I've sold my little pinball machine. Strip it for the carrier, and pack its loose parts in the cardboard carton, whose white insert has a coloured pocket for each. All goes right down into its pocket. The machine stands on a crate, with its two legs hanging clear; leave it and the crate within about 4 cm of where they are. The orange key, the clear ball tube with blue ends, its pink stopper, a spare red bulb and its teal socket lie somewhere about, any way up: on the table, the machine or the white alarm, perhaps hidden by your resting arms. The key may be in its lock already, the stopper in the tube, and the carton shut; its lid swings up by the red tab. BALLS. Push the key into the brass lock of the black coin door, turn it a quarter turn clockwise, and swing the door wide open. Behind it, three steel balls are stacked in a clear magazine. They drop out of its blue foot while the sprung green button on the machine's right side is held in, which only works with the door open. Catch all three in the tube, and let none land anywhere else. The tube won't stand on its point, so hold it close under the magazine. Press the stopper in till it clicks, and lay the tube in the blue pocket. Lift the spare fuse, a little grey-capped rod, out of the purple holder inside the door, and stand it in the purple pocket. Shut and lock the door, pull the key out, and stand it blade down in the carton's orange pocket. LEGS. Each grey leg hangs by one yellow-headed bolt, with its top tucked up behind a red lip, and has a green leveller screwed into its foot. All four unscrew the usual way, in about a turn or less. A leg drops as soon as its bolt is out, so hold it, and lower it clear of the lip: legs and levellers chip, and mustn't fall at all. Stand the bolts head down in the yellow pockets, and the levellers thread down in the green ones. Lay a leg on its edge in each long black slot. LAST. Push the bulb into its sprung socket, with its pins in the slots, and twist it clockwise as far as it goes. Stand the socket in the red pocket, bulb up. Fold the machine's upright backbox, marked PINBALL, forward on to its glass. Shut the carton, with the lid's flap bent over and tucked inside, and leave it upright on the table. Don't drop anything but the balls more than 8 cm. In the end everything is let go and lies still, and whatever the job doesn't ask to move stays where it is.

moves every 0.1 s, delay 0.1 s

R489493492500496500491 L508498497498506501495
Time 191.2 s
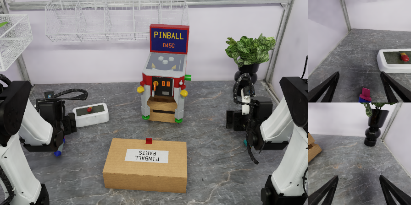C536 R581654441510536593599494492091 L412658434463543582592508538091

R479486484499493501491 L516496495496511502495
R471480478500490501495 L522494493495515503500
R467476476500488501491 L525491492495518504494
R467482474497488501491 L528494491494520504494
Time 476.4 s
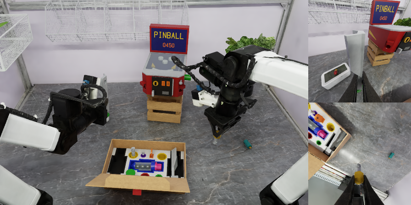C536 R547637391498599514581493558020 L462631428532519593595497468008

R505501491495502499490
R505501492496502499490
R504501493496502499490
R503501495
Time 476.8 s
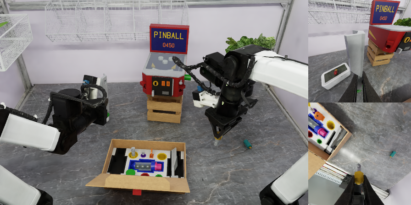C536 R547637390499599512582494557020 L462631428532519593595497468008

R502501497
hold
hold
hold
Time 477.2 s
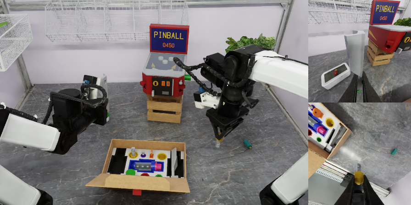C536 R548637389499600510582495557020 L462631428532519593595497468008

hold
R485503498500503500490
R471506495499507500490
R460508494499510500490
R456508496499514500490
R455507499500517500490
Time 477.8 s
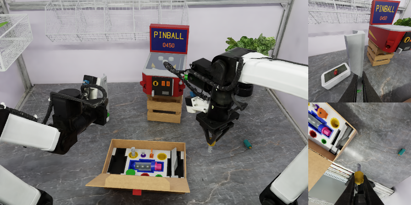C536 R540639386501600506584496553020 L462631428532519593595497468008

R457507499501518500490
R457507498501518500490
R457507498501518500490
R458507499501517500490
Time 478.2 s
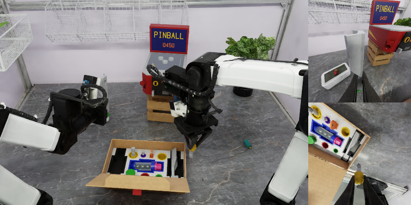C536 R525643384503600502592496539020 L462631428532519593595497468008

R457508498501517500490
R459508497501517500490
R462507496501515500490
R471505497501512500490
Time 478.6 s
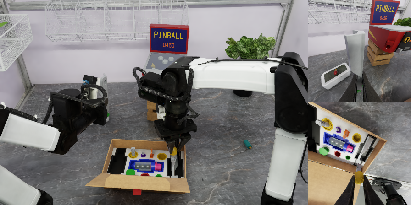C536 R513645383505600501596495527020 L462631428532519593595497468008

R481509497501510501490
R487512497502507501490
R490515497502505502490
R492518496501503501490
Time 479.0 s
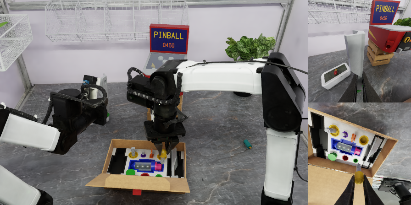C536 R507647382503600501598497517020 L462631428532519593595497468008

R495518496501503500490
R495516496
R495515495
R495515495501501499490
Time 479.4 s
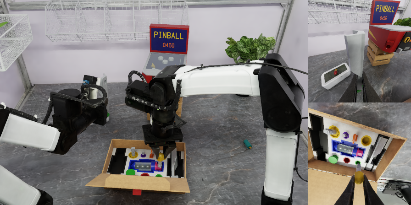C536 R505650381501600501599498513020 L462631428532519593595497468008

R496516496
R498513496
R500511497
R500508497
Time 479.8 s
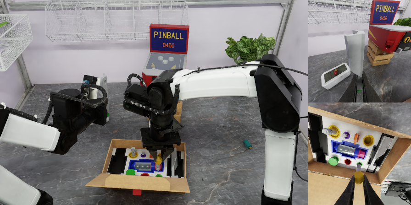C536 R504652381501600502599499512020 L462631428532519593595497468008

R501508497
R501508496
R502508496
R502507497
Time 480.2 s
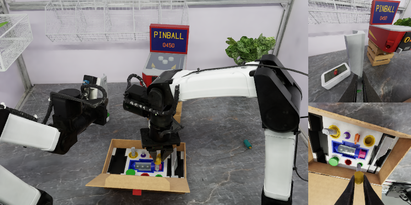C536 R504653381501600502599499512020 L462631428532519593595497468008

R502504499
R501501501
hold
hold
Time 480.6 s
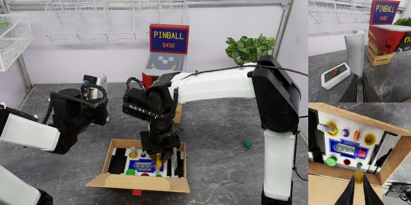C536 R504654380502600501599498513020 L462631428532519593595497468008

hold
hold
hold
hold
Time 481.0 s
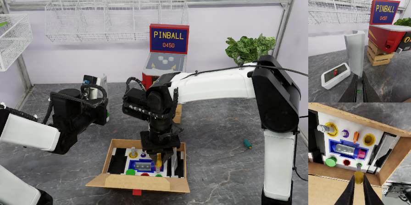C536 R504654380503600502599497513020 L462631428532519593595497468008

R500500498
R501501496
R501502495499499500490
R502502495
R500501496499499500490
R500502496
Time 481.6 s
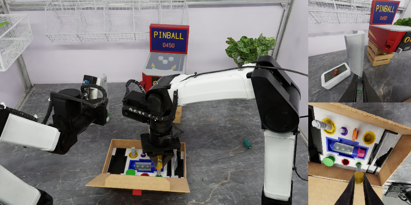C536 R505656379504600502599496513020 L462631428532519593595497468008

R499501497
R500501498
hold
hold
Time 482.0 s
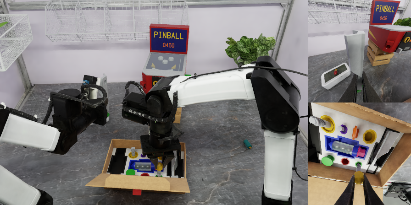C536 R505656378504600501599496514020 L462631428532519593595497468008

hold
hold
R499498499
R499498499
R499498499
R499498499
R499498499
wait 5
R500501499500499499490
R500503498
R500504497499498498490
R500506497499498497490
